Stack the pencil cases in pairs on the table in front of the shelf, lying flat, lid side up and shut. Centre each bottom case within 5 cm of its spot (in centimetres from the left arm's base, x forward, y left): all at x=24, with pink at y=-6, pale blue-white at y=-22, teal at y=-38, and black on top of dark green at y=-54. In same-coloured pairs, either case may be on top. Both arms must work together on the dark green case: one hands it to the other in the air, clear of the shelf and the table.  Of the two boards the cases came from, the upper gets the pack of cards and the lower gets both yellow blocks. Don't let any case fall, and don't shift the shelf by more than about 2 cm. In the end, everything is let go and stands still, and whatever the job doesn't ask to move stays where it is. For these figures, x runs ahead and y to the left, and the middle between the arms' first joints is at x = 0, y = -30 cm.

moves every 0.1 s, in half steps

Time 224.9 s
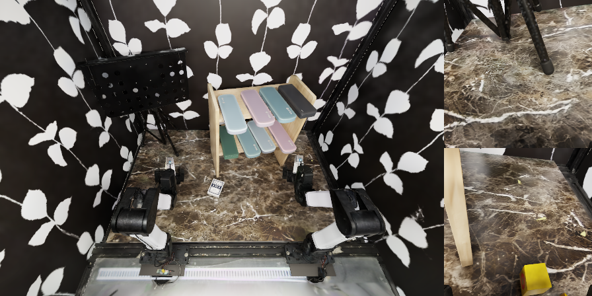C551 R599700389522540589597483483095 L430703385471538588595522522095

L513506481492492497500
L529510462482484495500
L566486446484482493500
L588464440486480493500
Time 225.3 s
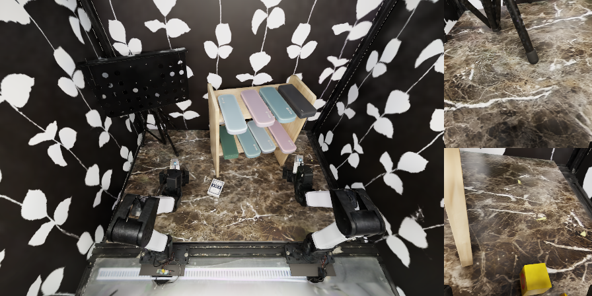C551 R599700389522540589597483483095 L440701380471543586595521521095

L604444443492482493500
L606434447494482494500
L604432445496480494494
L602434445496482494494
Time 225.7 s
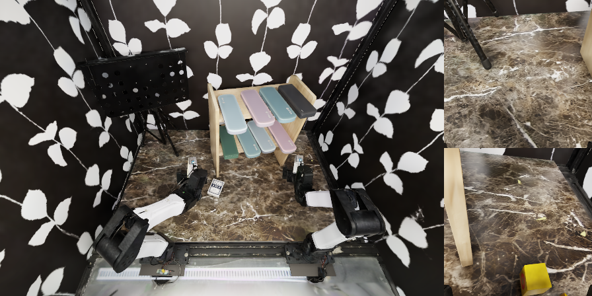C551 R599700389522540589597483483095 L465688374477544587597514519091

L602432445496482494495
L602432447496484496500
L600438449496484498500
L594442450496486500500
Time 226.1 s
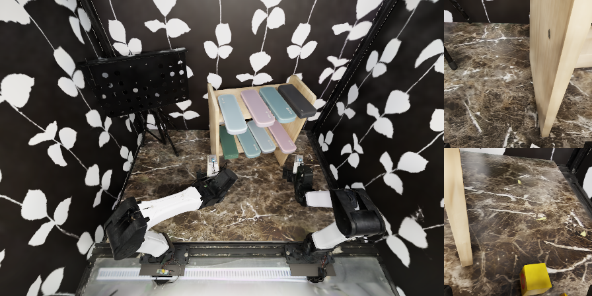C551 R599700389522540589597483483095 L490675367481546587598506518088

L593440454496488500500
L595436456498490500500
L586442468500494498495
L574452477502498498495
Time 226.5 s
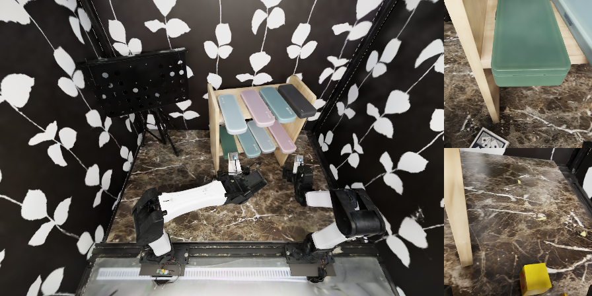C551 R599700389522540589597483484095 L511665362486548586599499516085

L529474488504496504500
L502488494503494508500
L486496497503494510500
L486494499503494508500
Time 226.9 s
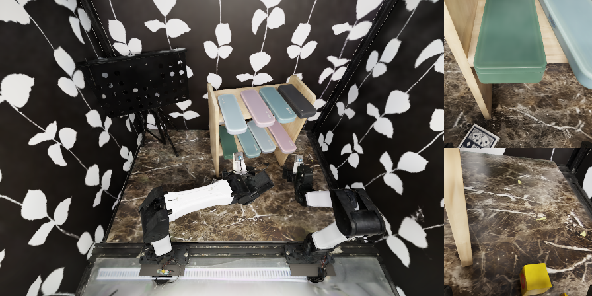C551 R599700389522540589597483484095 L514664361486549586599498517084

L490492499503496508500
L492492499504496506500
L494492502504496506500
L496496500
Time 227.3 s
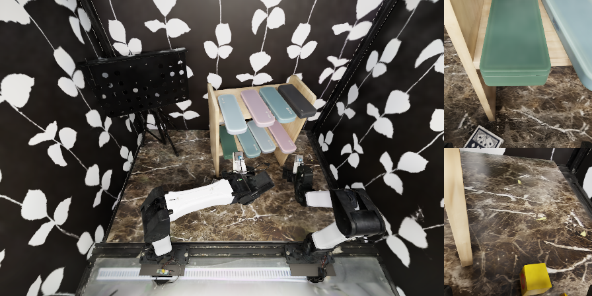C551 R599700389522540589597483484095 L513663361484548586598500518084

hold
hold
hold
hold
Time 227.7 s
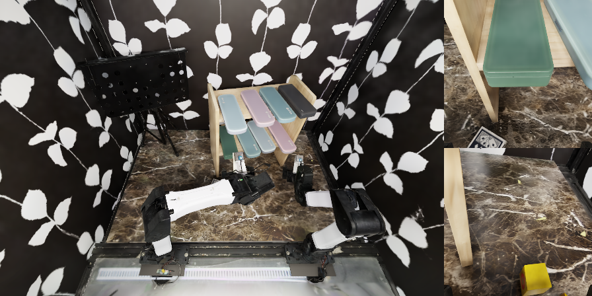C551 R599700389522540589597483484095 L513662361483547587598502519084

hold
L510500525500504498500
L519500549500508496500
L515502569500508496500
L508508581500506496500
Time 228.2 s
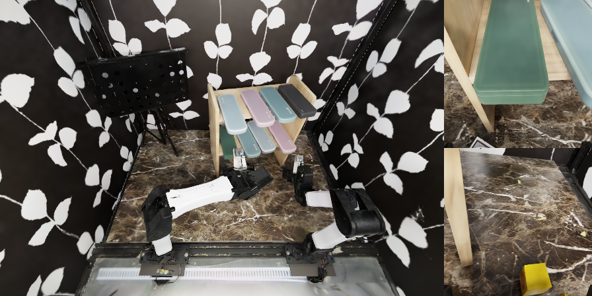C551 R599700389522540589597483484095 L513662367483546587598501519084

L505510575498508498500
L503512566498508498500
L504514562498508498500
L502516560498508498500
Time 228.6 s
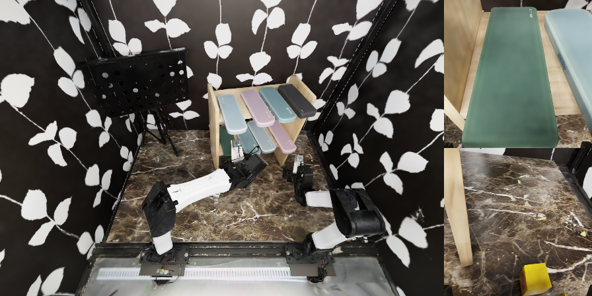C551 R599700389522540589597483484095 L512662378482545588598501519084

L500516558496508498500
L498514554496506498500
L499514540498506498500
L500512526498504496500
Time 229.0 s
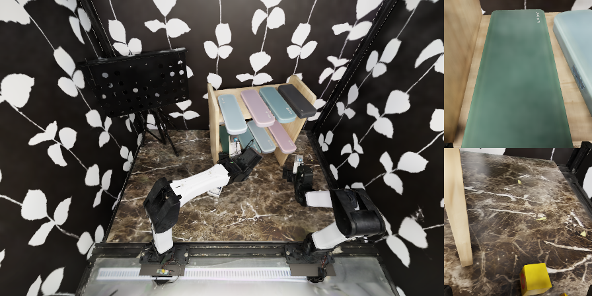C551 R599700389522540589597483484095 L509664385481546587598503520084

L505506516498504494460
L505506510498504494460
L505506508498504496460
L505506508498504496460
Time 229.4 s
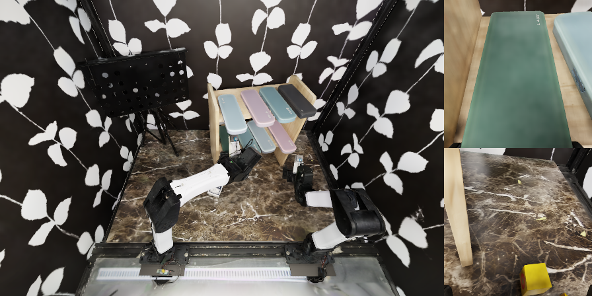C551 R599700389522540589597483484095 L509664385481546587598503520068

L505506508498504496460
L506484498502504496490
L507464486508502499490
L519456459516508499490
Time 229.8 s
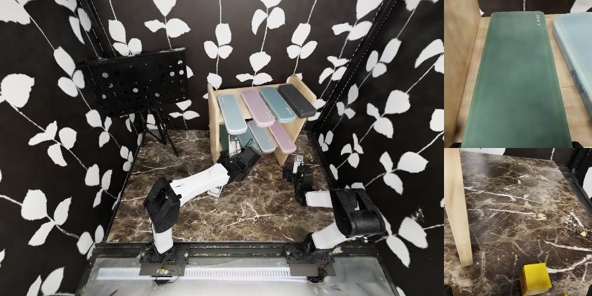C551 R599700389522540589597483484095 L510664385482545587598503519068

L524450436522512500490
L531452406516526501490
L527450394508534503490
R501510482489508511500 L532438390500546498490
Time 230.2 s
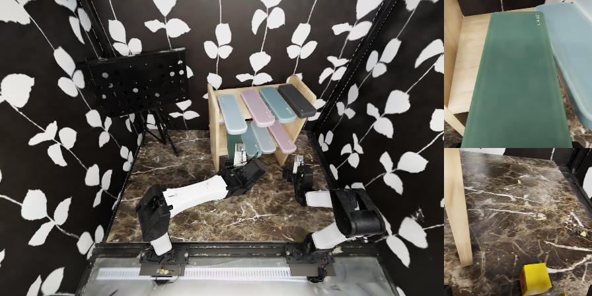C551 R599701389522541588597483483095 L516661371494542591600505504068

R502520464478514523500 L538434384492556497490
R503504450474522530500 L546442385490568495490
R504484448476528532500 L552452387492574495490
R500466448474530528500 L556474392498574496490
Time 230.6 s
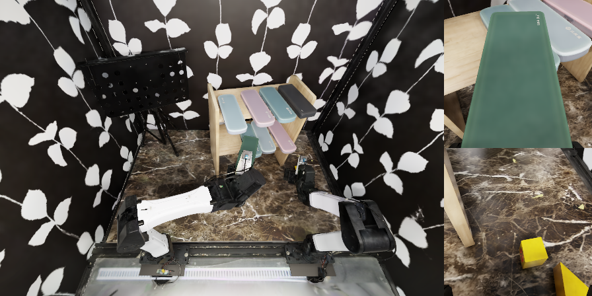C551 R599699384523552582597494477095 L523652354524545586596502472068

R496466444470532524500 L563482394505576492490
R490466437465532520500 L562502408507568486490
R491468431461532513500 L560512422509562481490
R483464429459534511500 L549544451507546478490
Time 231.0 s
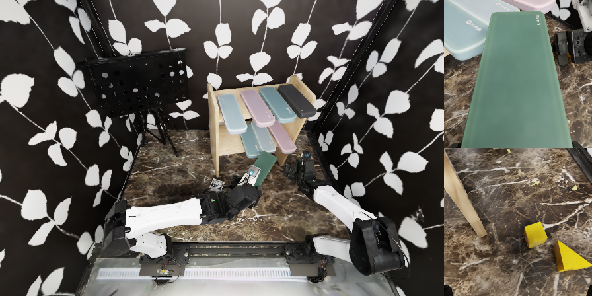C551 R595690379525564573594501467095 L529659341549546574582503443068

R477460428457534511500 L544570473508536476490
R461460427455534513500 L530592494505522480490
R453464425453536515500 L523598510503512482490
R436470417447538516500 L511586519501504488490
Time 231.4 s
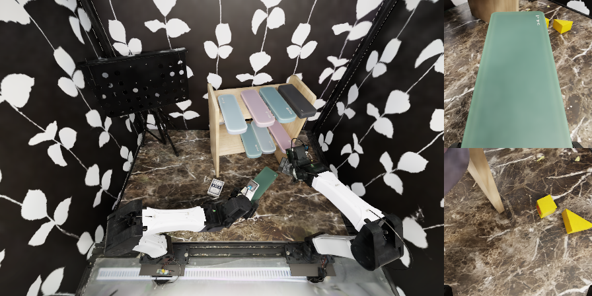C551 R584680373524578558590504457095 L531682339555549568576503435068

R424470413443542518500 L501574516500502494490
R406470407442544520500 L503526508503502490490
R392476402442544524500 L510492505505502486490
R386488402444540524500 L514472503505502484490
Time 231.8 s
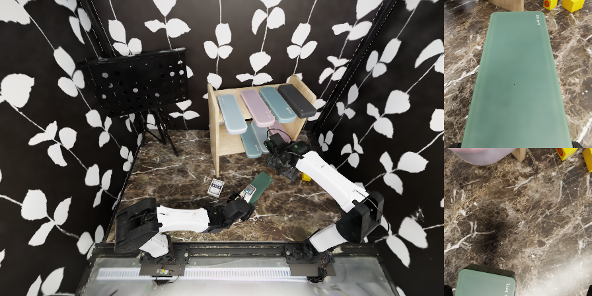C551 R564673367518592536583506444095 L529691340553551567576505436068

R386496408446538524500 L512472501505502484490
R410504434459528517500 L510478501503502486490
R433506457471518512500 L508480501503502488490
R470506470482512503500 L506484498503502490490
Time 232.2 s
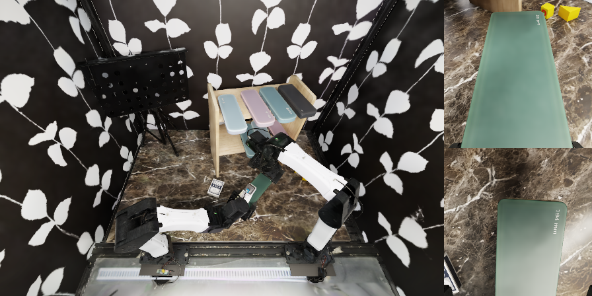C551 R546673361508598519576506435095 L531689341556548568576502435068

R494502478488508499500 L504488500502502494490
R505500480490506495500 L502490500
R509498483492504493500 L500490500
R509498487494502494500 L498494500
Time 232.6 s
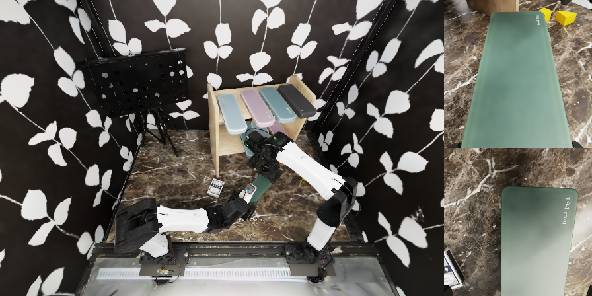C551 R545673360507598517575506434095 L531688341557547567576501435068

R509500487494502494500 L498496500
R509502489494502494500
R507502492496500496500
R504500496
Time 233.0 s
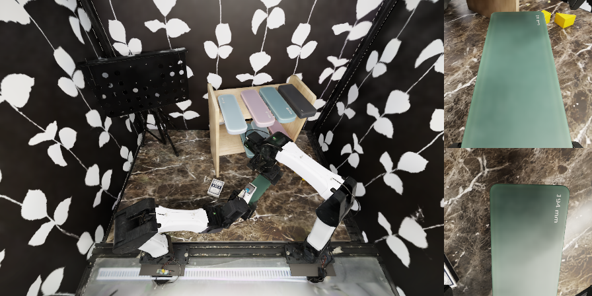C551 R546673358510599514574502433095 L531688341558546568576501435068

hold
hold
hold
hold
R493522508506502502500
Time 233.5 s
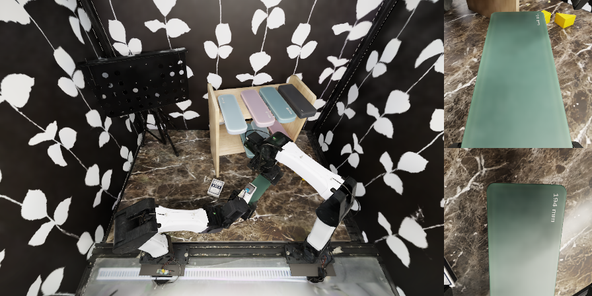C551 R546673358510599514574502433095 L531688341558546568576501435068

R487546513510504507500
R491568507508504505500
R496570504510504505500
R498550504510504507500
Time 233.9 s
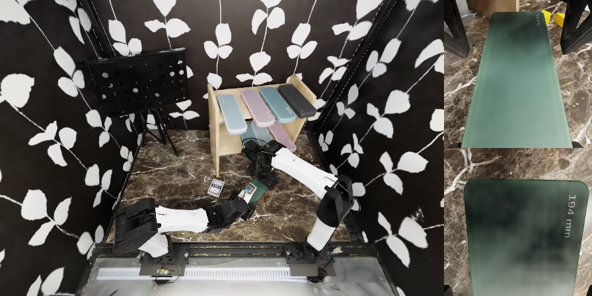C551 R546686357512599511574499432095 L531688341558546568576501435068

R500538504510502505500
R502518504508502505500
R506508500506502502500
R506498500506502502460
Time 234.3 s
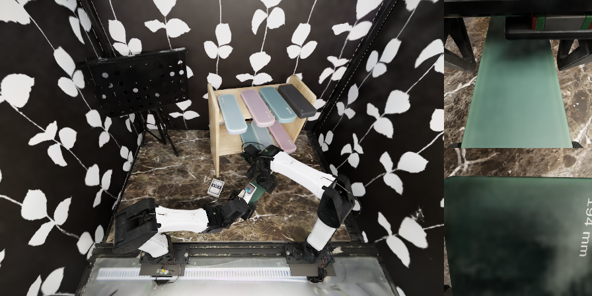C551 R546690357512599512573499432085 L531688341557546568576501435068

R506496498506502502460
R508494499506500502460
R506494500506500502460
R506494500504500502460
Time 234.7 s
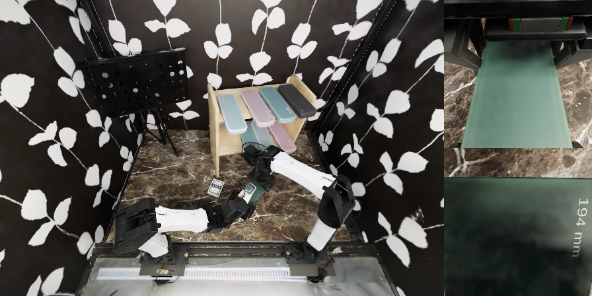C551 R546690357512599512573500432068 L531688341557546568576502435068

R506494500504500502460
R504494500
R504494500
R504494500
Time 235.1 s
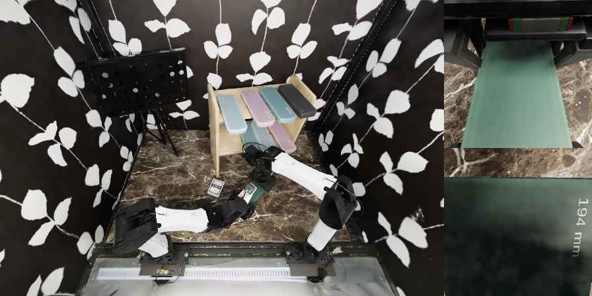C551 R547690357511599513573501431068 L531688341557546568575503434068

R504494502
R504494502
R502494502
R500494500
R500494500
R500494502
R502494502
R500496502
R500496502
R500496502
R500496502
R498496502
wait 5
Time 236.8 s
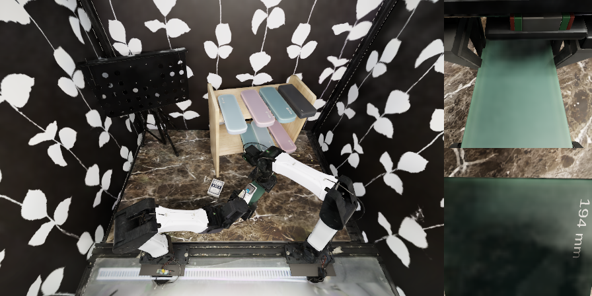C551 R547690356511599513573501432068 L531688340557546568575502434068

hold
L498502502498500500521
L498502502498500500521
L498502502500500502518
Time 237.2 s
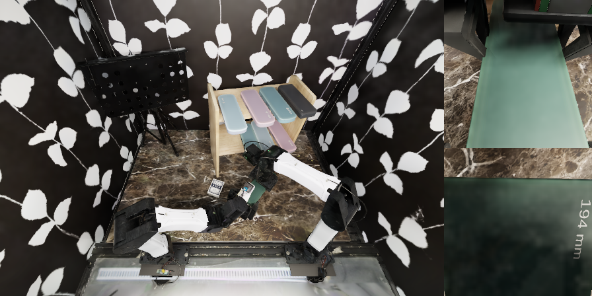C551 R547687357509598516576503435068 L530689341557548567578496437088

R500512498498510500490 L504496496508506507500
R500524494494512498490 L506494494511508509500
R500524494494512498490 L506494496512508507500
R500524494494510498490 L504494498512506507500
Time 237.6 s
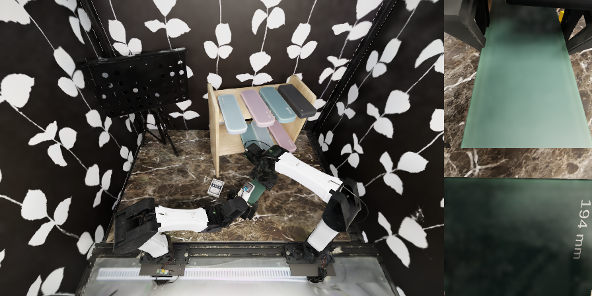C551 R547687357509598517575504434068 L530689341556548567577498437088

R502522494494508498490 L504494498510506505500
R502518494494504498490 L475500480506498506500
R500510496 L444510464501492510500
R507516509502486502490 L409500456499486514500
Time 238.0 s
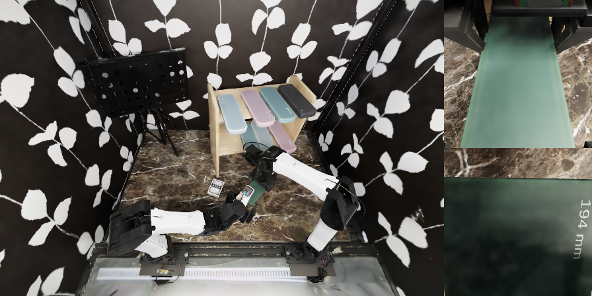C551 R547690357511598514573502432068 L527688337556547568576502435088

R517524517508474505490 L386492462497478518500
R549542519510460505490 L372458489497466518500
R572542525514454507490 L365440509495458518500
R584544528515450509490 L362416527497452518500
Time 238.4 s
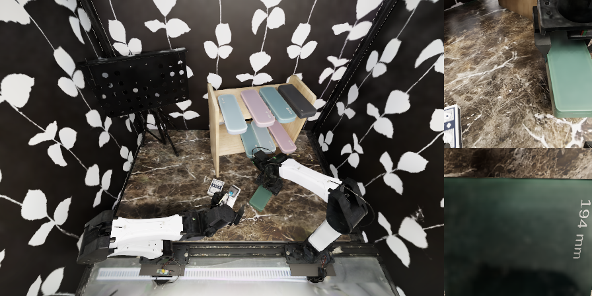C551 R559700357511598514581499441068 L511676334547548574583504445088

R584548534515448509490 L366396531497450514500
R575552539514448507490 L363392533497450514500
R571554543514450507490 L361398533497450514500
R556542536510462507490 L362400529495450516500
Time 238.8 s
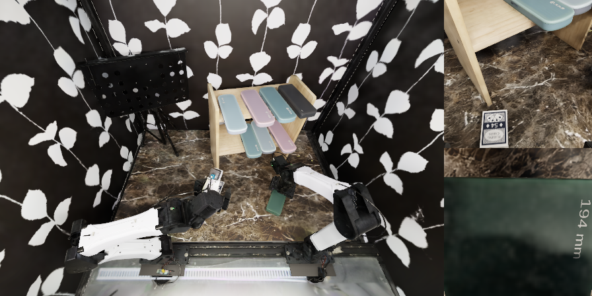C551 R576712358509599514589499455068 L494653339531546584594502465088

R542530527508474505490 L366400527495452516500
R514508523508482505490 L372398525495454512500
R499500518508486505490 L380402526495456512500
R491496513506488504490 L404420521497464508500
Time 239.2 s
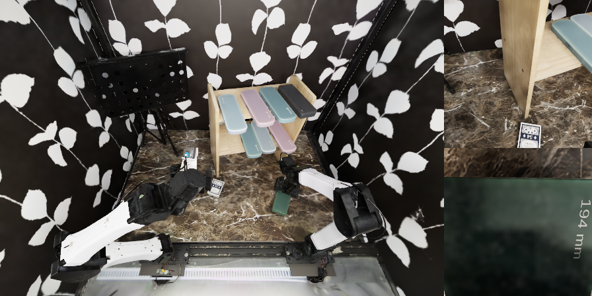C551 R581715360508598517592500460068 L476631344513543589599498487088

R491496509504490504490 L434438522498472504500
R491496507502492504490 L461478511496482506500
R492498505502494504490 L478498506496490506500
R492496505502494504490 L488512501495494508500
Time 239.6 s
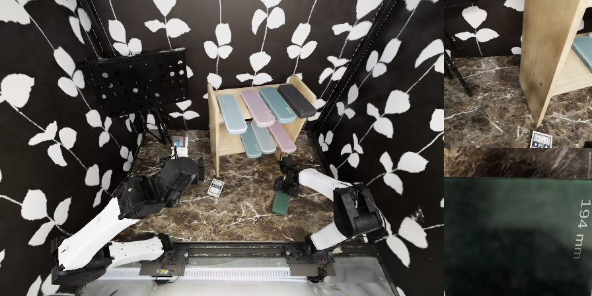C551 R580715360506598517593501462068 L471624345506543590600498494088

R494496506 L490510501496494506500
R498496504 L492510501496496504500
R498498504 L492508501498496504500
R500496504 L494506502
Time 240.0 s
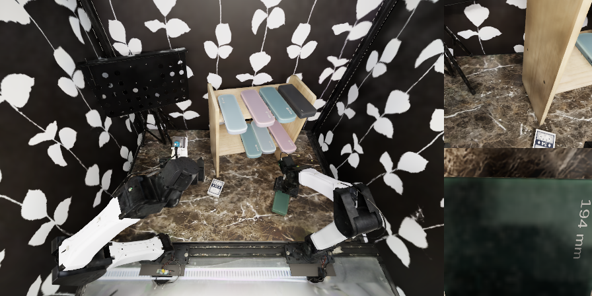C551 R579715360505598518593502464068 L470625345505544590600500495088

R500498502 L496504500
L496504500
hold
hold
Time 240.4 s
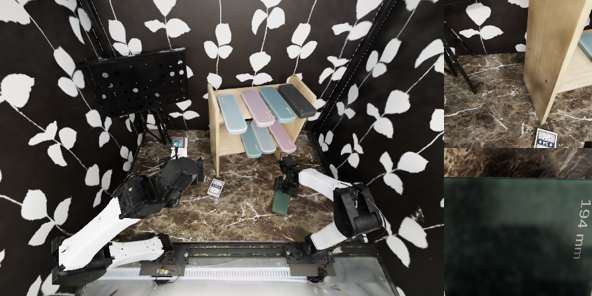C551 R579715360505598518593502464068 L470625345504544590600500496088

hold
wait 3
R497506508504502500490
R497514514508502503490
R497524510506502500490
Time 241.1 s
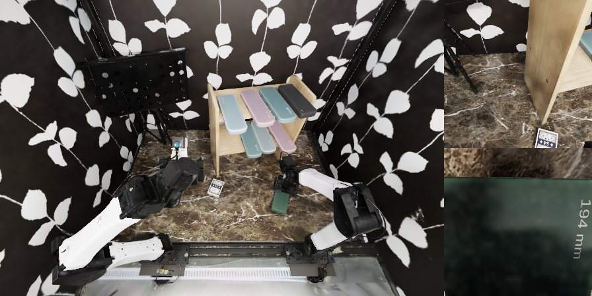C551 R579715362504598521593504464068 L470625345503544590600500496088

R502534500
R503534490494502498490
R507528486492502497490
R505520486494502498517
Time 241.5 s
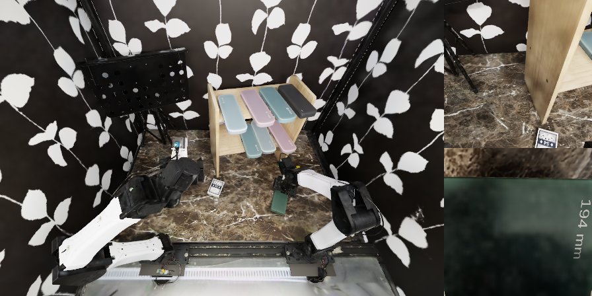C551 R579718362504598521593504464068 L470626345503544590600501496088

R505516488494502498517
R505514488494502498515
R507514488
R505514488
